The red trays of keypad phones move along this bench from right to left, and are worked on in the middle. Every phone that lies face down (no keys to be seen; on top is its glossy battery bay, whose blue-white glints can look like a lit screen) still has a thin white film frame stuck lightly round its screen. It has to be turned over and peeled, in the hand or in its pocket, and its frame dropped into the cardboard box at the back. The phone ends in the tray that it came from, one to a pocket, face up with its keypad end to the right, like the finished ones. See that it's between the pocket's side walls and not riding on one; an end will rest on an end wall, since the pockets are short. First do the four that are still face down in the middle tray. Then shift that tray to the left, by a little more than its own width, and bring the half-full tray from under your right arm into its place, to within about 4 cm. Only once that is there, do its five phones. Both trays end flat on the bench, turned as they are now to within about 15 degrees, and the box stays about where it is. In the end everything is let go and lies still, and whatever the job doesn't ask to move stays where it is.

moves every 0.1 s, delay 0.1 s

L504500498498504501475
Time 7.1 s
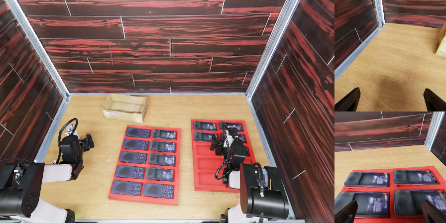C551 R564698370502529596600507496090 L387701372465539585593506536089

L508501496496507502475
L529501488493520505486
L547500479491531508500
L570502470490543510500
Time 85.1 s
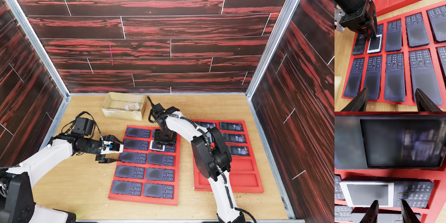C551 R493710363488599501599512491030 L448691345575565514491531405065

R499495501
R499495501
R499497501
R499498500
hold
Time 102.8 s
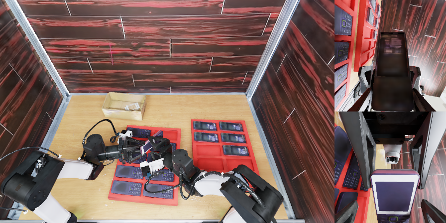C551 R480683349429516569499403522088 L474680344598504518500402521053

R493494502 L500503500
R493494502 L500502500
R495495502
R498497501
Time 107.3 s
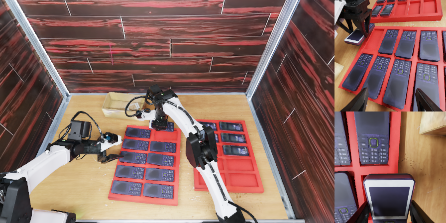C551 R487702386485598515508487599053 L448689349578558524513522403065

R509514484489501497490 L499509487506517511500
R507507486491501498490 L500506490501510506500
R507506486491501499490 L500503493499505502500
R507508486491501498490 L502501495497503501500
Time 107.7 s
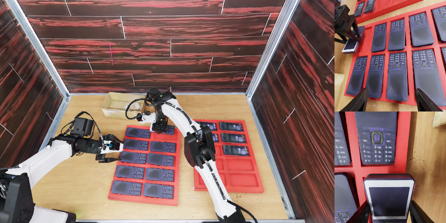C551 R487705386487598511509490599053 L448691346574565517493533406065

R508509485491501498490 L502500497497502500500
R508509485491500498490 L502500497496501500500
R507508487492500498490 L502499498497501500500
R507507490493500499490 L502499498
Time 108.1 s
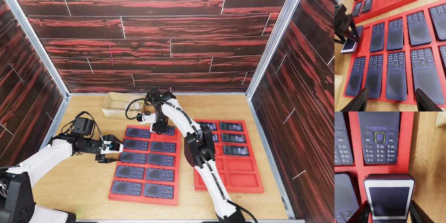C551 R488705384487599508509493599053 L448691346574566515491532406065

R505506493495500499490 L502499498
R503502497
hold
hold
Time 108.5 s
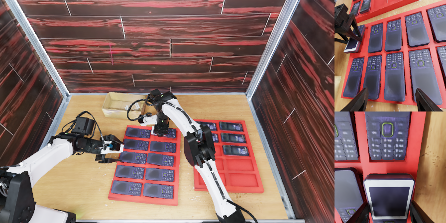C551 R489707382488599503509498600053 L448691345574566514490531405065

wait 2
R500499501
hold
R500502500
R500504500500500499490
R500508500499500499490
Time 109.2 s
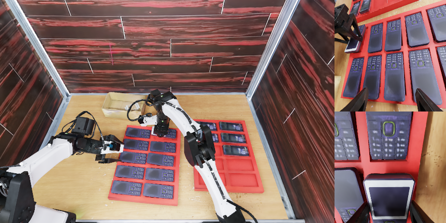C551 R489708381489599502509499600053 L448691345574566514490531405065

R499510502499500499490
R499514502
R499516502498500498490
R499511502
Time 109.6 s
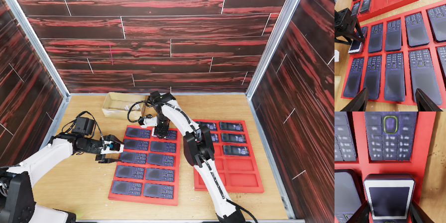C551 R490711381490599500509501600053 L448691345574566514490531405065

R499507501
R500503500
hold
hold
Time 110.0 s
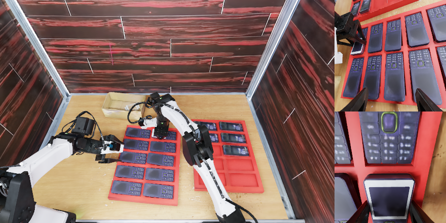C551 R489713382490600499509502600053 L448691345574566514490531405065

hold
R500501500500500500514
R500501500500500500510
R500501500500500500509
hold
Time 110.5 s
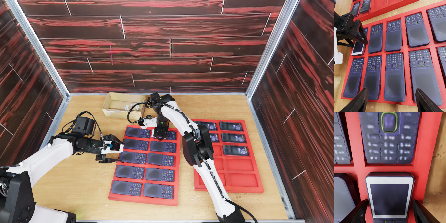C551 R489713382490600499509502600064 L448691345574566514490531405065

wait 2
R500494500501500500500
R500488500502500501500
R500479501504500502500
R500470501505500503500
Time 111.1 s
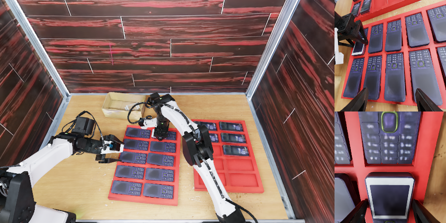C551 R490714381490600499509502600063 L448691345574566514491531405065

R499469502506500503500
R500470502506500503500
R503475501503509502500
R507480500501517502500
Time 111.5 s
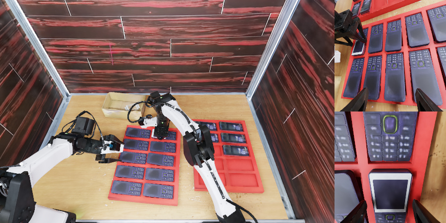C551 R490711381489599501510501600063 L448691345574566514491531405065

R512483500498537502500
R516482501496554503500
R513479504497568504500
R508478506498576505500
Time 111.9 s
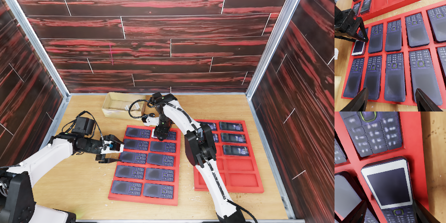C551 R493711380491600498542506591063 L448691345574566514491531405065

R503479506498580505500
R499480506498581506500
R499486507497573505500
R499490506497563504500
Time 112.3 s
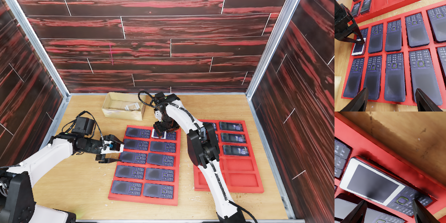C551 R495711379490600499592509539063 L448691345574566514491531405065

R498492507499544503466
R499494506500529502466
R500494505501517502483
R500494504502510501500
